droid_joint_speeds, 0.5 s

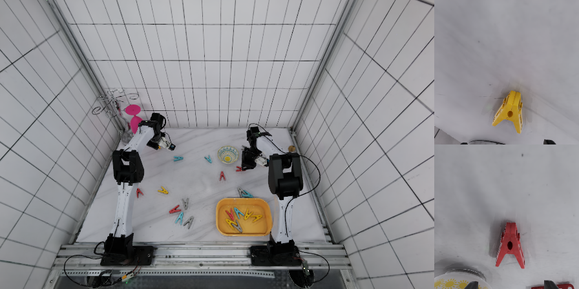R joints 7 121 94 -56 -15 106, 419 -208 55, 8 27 -96, -99 14 -5, 47. L joints -6 149 138 -60 -16 107, 576 298 47, 33 25 -91, -90 38 -23, 48. Camera -134 -63 887, 64 0 -77, 0 -100 0

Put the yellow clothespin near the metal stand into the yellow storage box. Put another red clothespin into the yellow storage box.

[0.02, 0.05, -0.05, 0.10, -0.01, 0.02, 0.49, 0.02, 0.09, 0.06, 0.04, 0.01, 0.02, 0.47]
